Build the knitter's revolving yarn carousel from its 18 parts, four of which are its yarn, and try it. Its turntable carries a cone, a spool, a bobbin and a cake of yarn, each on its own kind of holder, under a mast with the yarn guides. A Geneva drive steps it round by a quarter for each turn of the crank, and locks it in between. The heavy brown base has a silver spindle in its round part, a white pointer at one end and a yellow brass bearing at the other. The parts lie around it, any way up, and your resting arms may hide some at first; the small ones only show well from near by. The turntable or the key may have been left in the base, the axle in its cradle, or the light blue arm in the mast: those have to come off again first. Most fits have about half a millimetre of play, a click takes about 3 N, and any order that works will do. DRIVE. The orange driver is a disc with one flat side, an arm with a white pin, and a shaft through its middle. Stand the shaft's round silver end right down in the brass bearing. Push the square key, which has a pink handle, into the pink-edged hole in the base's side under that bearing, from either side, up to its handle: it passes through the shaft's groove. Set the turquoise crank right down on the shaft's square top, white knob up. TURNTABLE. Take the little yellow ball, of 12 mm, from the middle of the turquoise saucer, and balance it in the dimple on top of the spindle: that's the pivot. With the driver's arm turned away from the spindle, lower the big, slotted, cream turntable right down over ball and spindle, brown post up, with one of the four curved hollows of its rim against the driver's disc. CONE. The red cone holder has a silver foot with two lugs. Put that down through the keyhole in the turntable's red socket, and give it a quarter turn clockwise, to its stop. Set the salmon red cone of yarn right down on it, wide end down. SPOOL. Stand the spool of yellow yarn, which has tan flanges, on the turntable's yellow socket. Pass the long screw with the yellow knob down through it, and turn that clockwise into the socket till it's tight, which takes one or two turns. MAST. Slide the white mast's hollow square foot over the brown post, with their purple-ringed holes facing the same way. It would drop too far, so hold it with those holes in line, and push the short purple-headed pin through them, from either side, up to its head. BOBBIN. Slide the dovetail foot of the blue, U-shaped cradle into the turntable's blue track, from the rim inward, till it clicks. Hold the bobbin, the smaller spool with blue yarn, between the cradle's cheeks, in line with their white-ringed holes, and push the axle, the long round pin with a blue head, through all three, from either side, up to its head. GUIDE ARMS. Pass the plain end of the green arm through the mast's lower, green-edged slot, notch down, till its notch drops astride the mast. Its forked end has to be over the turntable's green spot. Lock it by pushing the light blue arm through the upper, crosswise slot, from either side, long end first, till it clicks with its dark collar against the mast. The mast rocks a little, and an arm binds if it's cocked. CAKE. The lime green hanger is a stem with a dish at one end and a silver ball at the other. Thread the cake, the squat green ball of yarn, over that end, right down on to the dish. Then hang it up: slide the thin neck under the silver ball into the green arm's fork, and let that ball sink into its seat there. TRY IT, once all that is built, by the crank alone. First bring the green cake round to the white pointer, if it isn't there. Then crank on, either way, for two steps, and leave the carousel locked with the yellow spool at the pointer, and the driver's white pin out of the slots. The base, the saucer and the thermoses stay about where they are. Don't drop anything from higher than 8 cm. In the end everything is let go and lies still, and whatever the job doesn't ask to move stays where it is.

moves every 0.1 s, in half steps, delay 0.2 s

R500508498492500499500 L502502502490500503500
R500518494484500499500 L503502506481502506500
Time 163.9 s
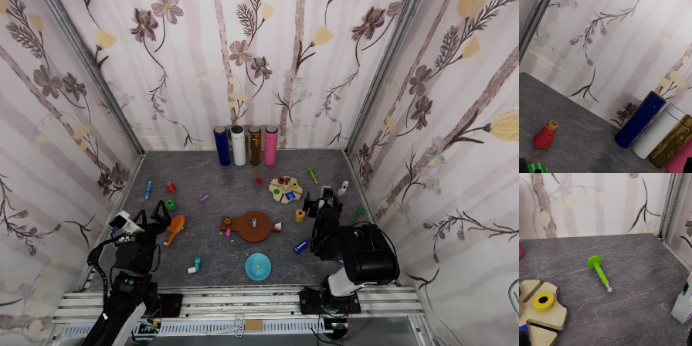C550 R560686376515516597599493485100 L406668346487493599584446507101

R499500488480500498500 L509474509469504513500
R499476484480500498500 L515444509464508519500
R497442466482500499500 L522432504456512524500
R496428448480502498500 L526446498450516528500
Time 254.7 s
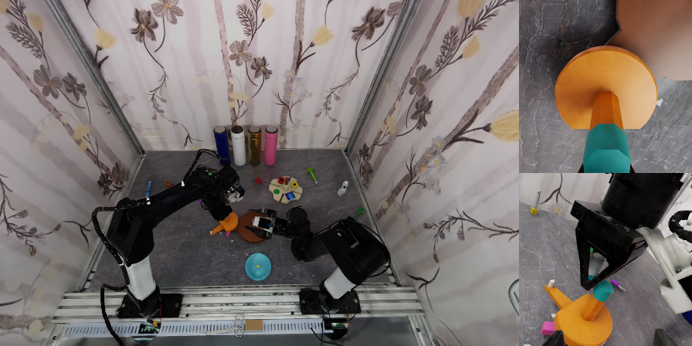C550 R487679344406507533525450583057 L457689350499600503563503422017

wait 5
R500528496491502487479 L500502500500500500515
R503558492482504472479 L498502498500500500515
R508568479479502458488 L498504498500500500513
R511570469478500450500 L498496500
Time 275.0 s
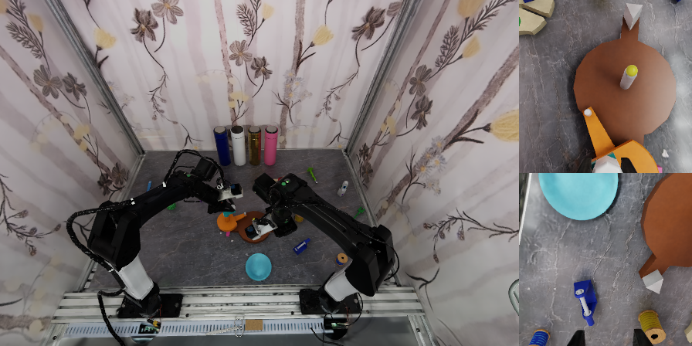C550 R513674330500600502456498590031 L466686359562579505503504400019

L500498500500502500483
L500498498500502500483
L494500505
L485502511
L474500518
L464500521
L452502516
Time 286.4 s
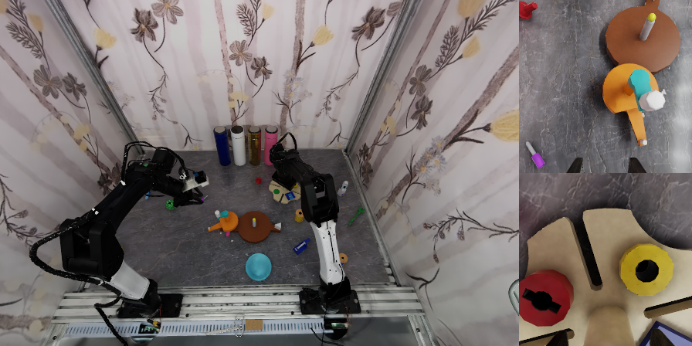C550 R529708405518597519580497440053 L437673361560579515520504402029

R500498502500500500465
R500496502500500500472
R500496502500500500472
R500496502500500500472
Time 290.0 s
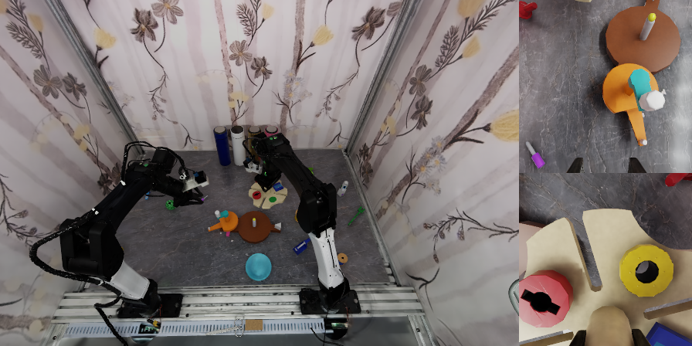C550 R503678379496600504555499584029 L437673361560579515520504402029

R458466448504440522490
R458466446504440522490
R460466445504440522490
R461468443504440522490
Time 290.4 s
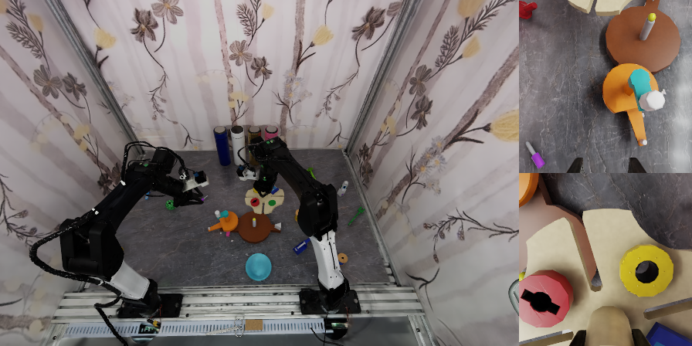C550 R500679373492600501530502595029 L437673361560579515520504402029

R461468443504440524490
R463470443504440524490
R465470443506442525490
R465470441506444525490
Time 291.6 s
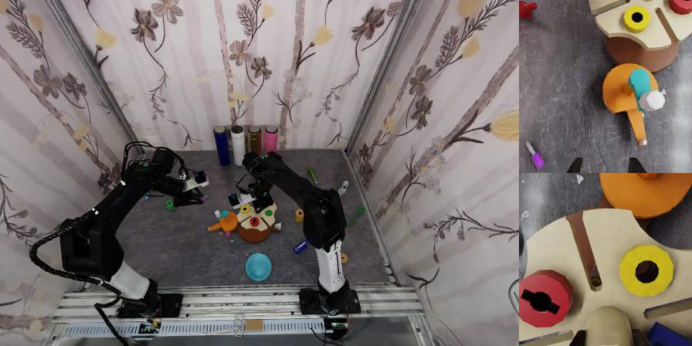C550 R493684358483598492463501593029 L437673361560579515520504402029

R482484470499490516490
R481484468501490516490
R483480468499492516490
R482474470499494516490
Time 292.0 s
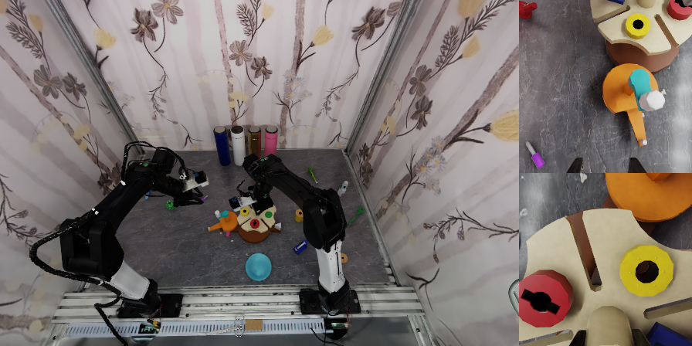C550 R493687357483598492460501592029 L437673361560579515520504402029

R482472474499496516490
R484472473499496514490
R484472473497496514490
R484472473497496514490
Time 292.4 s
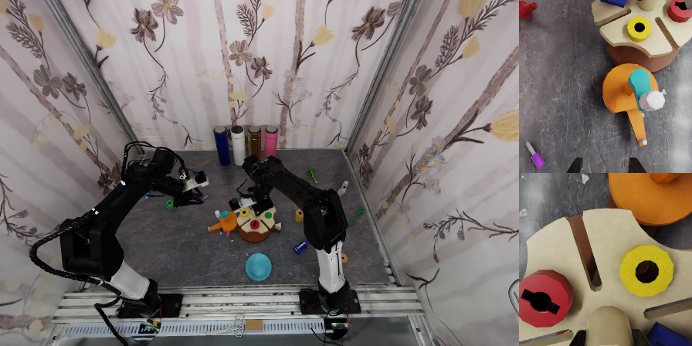C550 R493688357482598492459500591029 L437673361560579515520504402029

R486474477499496512490
R491482483499498510490
R497494492
hold
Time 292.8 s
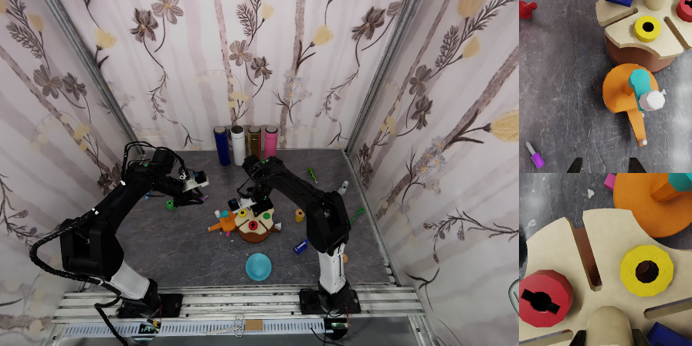C550 R491684354477597492457497590029 L437673361560579515520504402029

R500506502
R502506502
R502506502
R502506504
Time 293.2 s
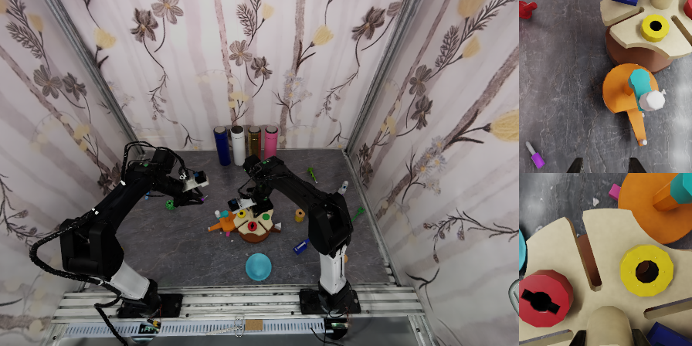C550 R491684353475596491457497590029 L437673361560579515520504402029

R502504504
R500504504
R500504502
R500504502
R500504502
R500504502
R500504502
R502504502
R502504502
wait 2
R502500502
R502504502
R502510502
R502516502
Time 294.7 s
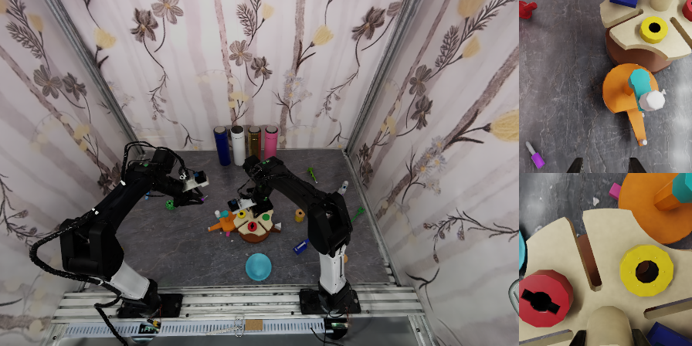C550 R491684353475596491457498590029 L437673361560579515520504402029

R502520500
R502516500
R502510500
R502506500
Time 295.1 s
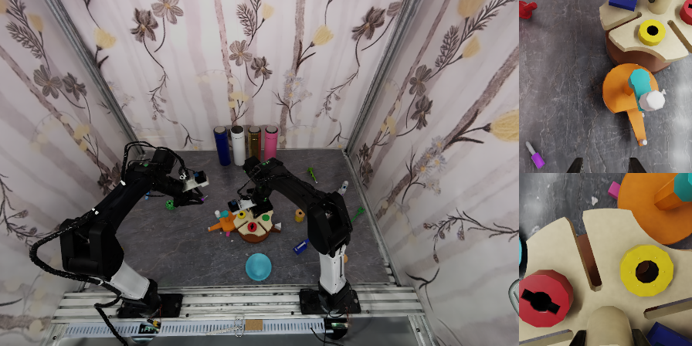C550 R491686353475596491457498590029 L437673361560579515520504402029

R502506500
R504506498
R504506498
R504504498
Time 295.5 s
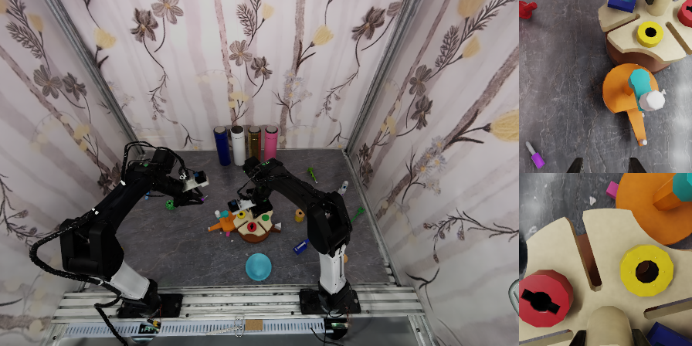C550 R491686353475596491457497590029 L437673361560579515520504402029

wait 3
R502492500
R502482500500502498490
R502488500
R500494502
R498500504
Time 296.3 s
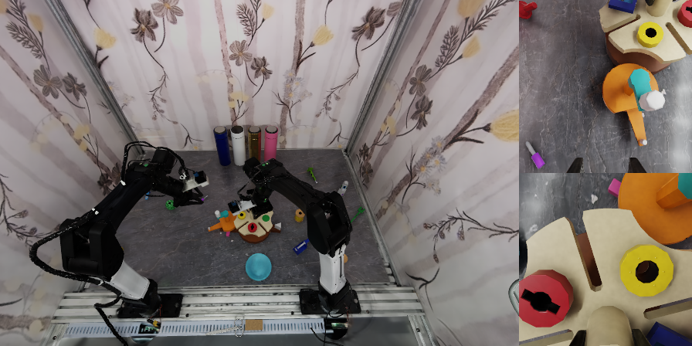C550 R491687353476597491457498590029 L437673361560579515520504402029

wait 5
R498502500
R498504502
R498504500
R500506500
R500506500
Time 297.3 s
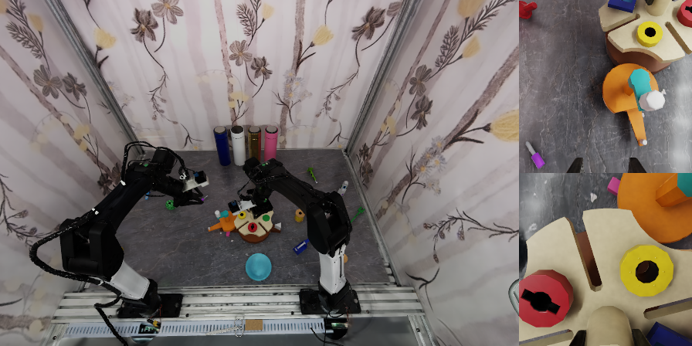C550 R491687353476597491457497590029 L437673361560579515520504402029

R500506498
R500506498
R500508498
R500508498
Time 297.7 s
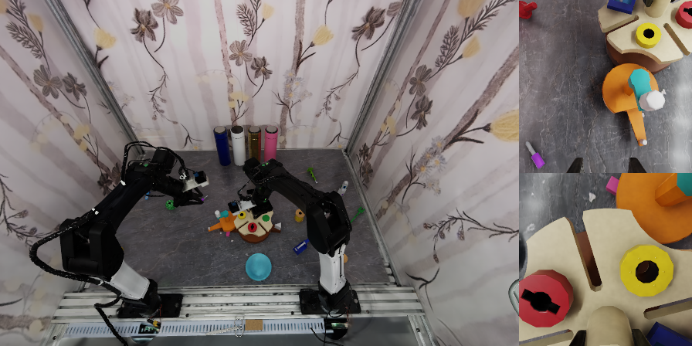C550 R491688354476597491457497590029 L437673361560579515520504402029

R500506498
R500508498
R500508498
R500508498
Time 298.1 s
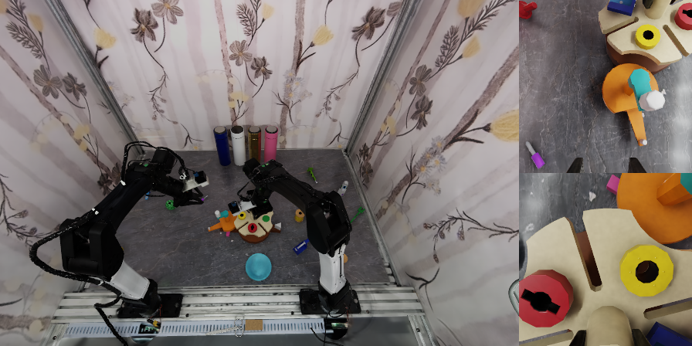C550 R491688354476597491457497590029 L437673361560579515520504402029

R500508498
R500506500
R500506498
R500506498
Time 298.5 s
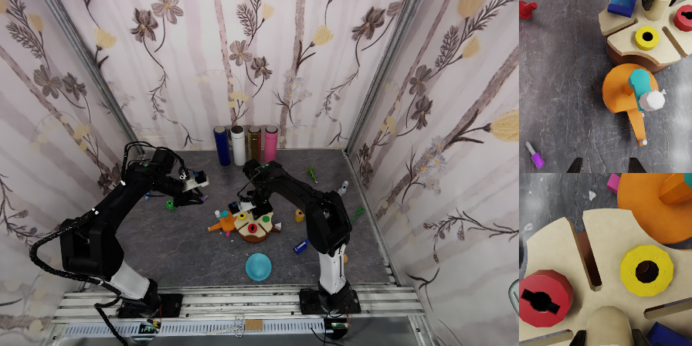C550 R491689353476597491457498590029 L437673361560579515520504402029

R500508498
R500508498
R500506500
R500506500
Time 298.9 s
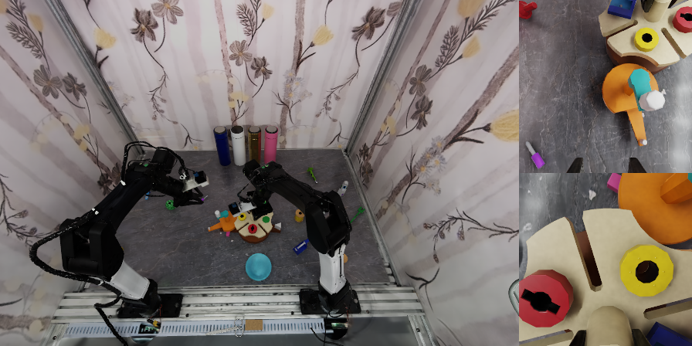C550 R491690353476597491457498590029 L437673361560579515520504402029

R500506500
R500508498
R500512498
R500510498
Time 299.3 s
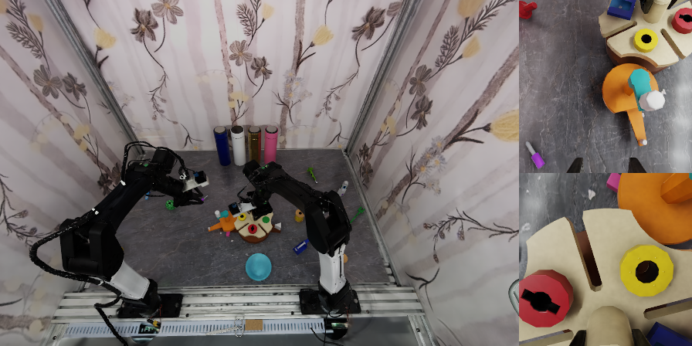C550 R491691353476597491457498590029 L437673361560579515520504402029

R500506500
hold
hold
hold
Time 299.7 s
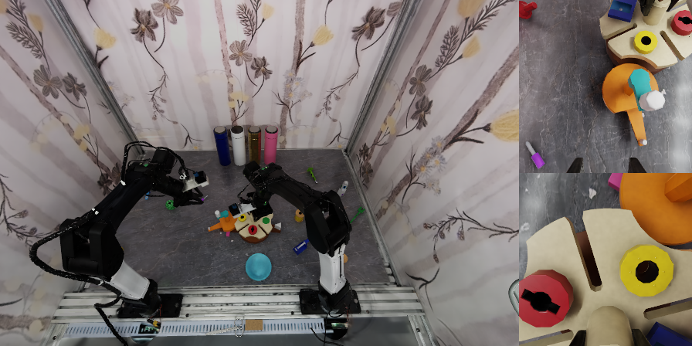C550 R491692353476597491457498590029 L437673361560579515520504402029

R498506502
R498510502
R498514502
R498516502
R498514502
R498512500
R498510500
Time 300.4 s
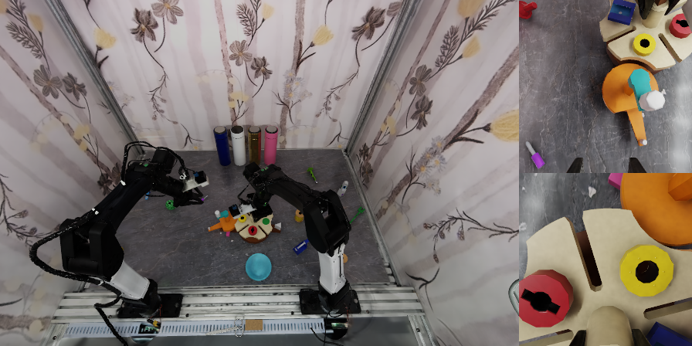C550 R491694353476597491457498590029 L437673361560579515520504402029

R500508500
R500506502
R500504500
R498504500
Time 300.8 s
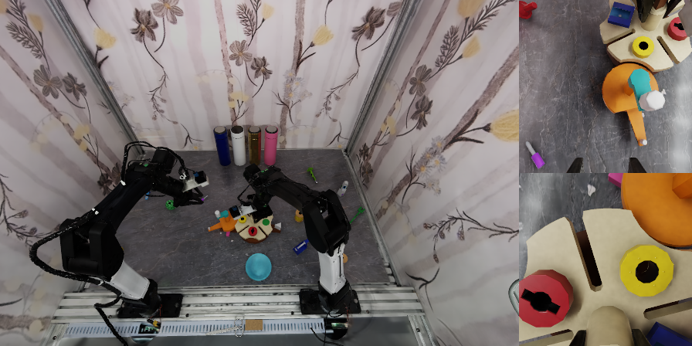C550 R491696353476597491457498590029 L437673361560579515520504402029

R500506500
R500506500
R500506500
R498506500
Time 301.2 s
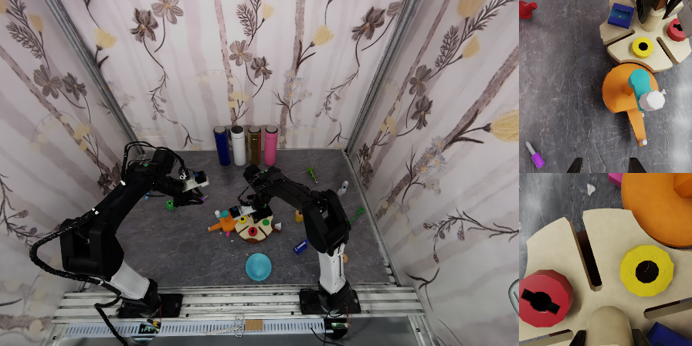C550 R491696353476597491457498590029 L437673361560579515520504402029

R498506500
R498508502
R500512502
R500512502
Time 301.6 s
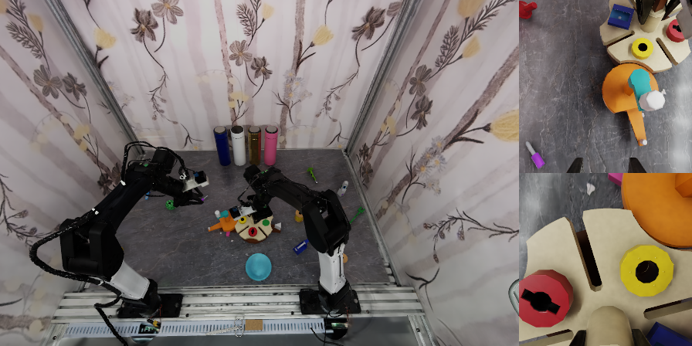C550 R491697353476597491457498590029 L437673361560579515520504402029

R498510500
R498508500
R498508500
R500508500
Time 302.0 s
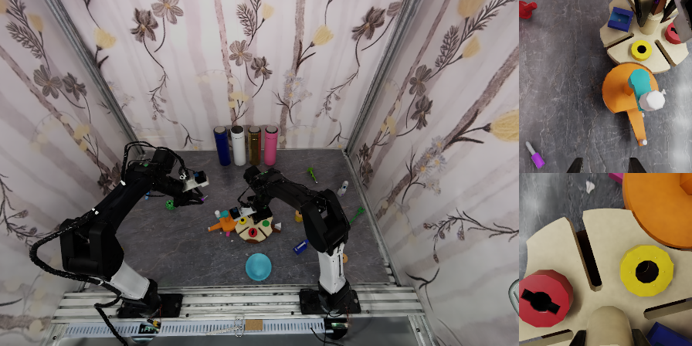C550 R491698353476597491457498590029 L437673361560579515520504402029

R500508500
R500504500
R500502500
hold
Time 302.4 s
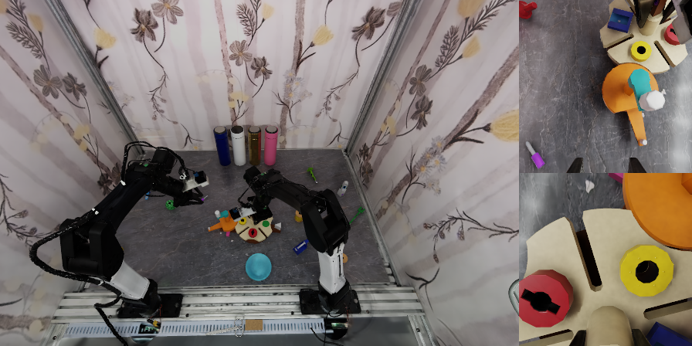C550 R491699353476597491457498590029 L437673361560579515520504402029

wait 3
R500502500500500500515
R502502500500500498515
R502502500500500498514
R502502496
R510490495496500498500
R517478491494500498500
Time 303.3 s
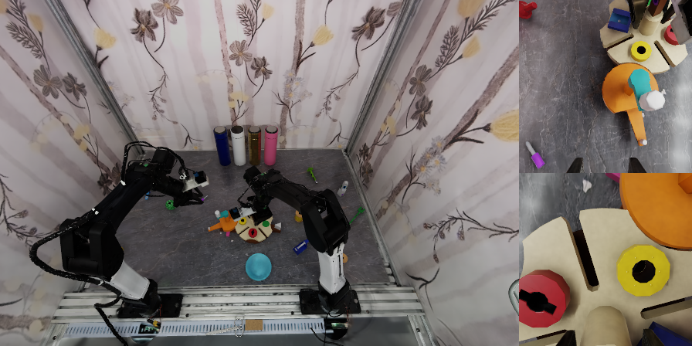C550 R491699354476597492457497590043 L437673361560579515520504402029

R521446510500500502500
R524416528507500507500
R533390567523502518500
R545378586534504523500
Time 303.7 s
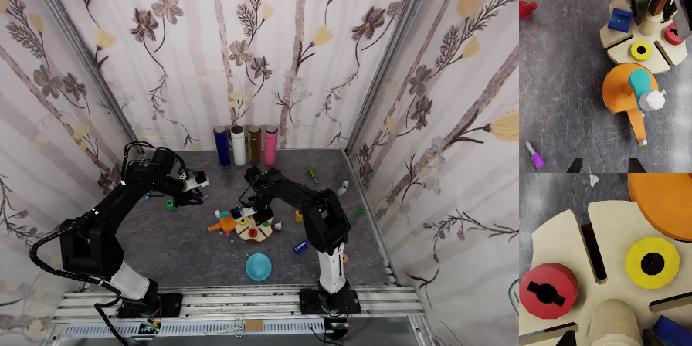C550 R493697354477597490458499591043 L437673361560579515520504402029

R562378596544506526500
R566378600550508526500
R570380596554506525500
R570378598558506523500
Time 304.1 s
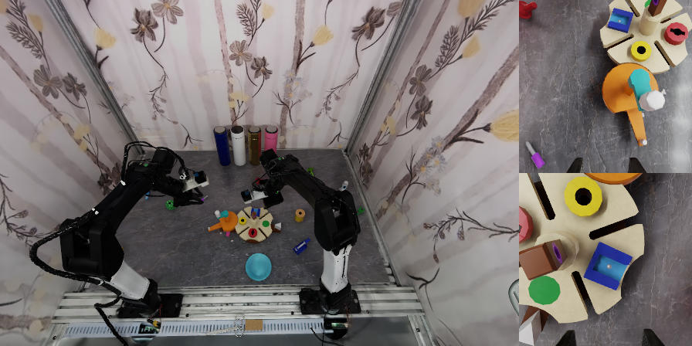C550 R503685367470595506465484592043 L437673361560579515520504402029

R574376597563506517500
R577374593567506514500
R556400593568502504500
R536430593567498496500
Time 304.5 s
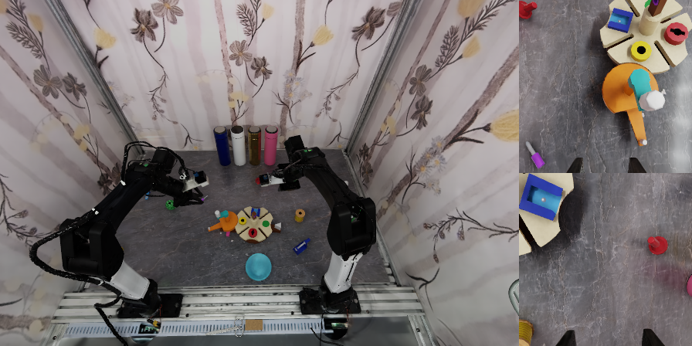C550 R517673381465589530475461589043 L437673361560579515520504402029

R499480580555496487500
R472512570548496480500
R454524566544496478500
R463508555535498485500
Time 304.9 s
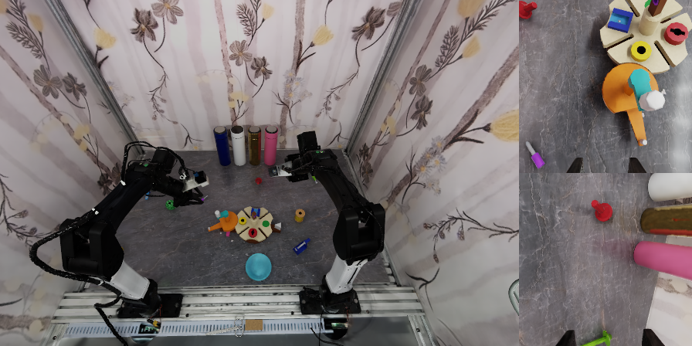C550 R523669392468580551475441577043 L437673361560579515520504402029

R466516549531500487500
R465526539529500486500
R455540534527498484500
R455532528523496488500
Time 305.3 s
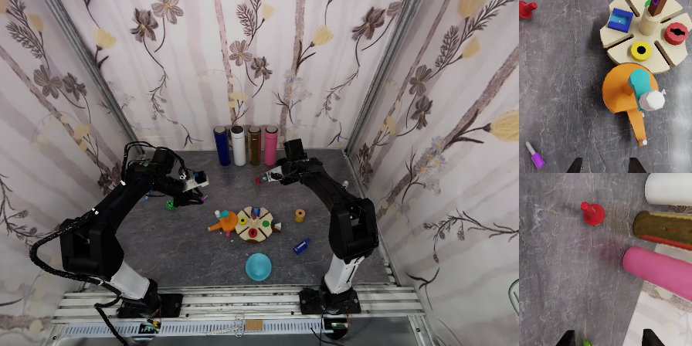C550 R517676396473576559468435569043 L437673361560579515520504402030

R456530526525496488500
R456528524529498488500
R450534522531498487500
R452530520527498490500
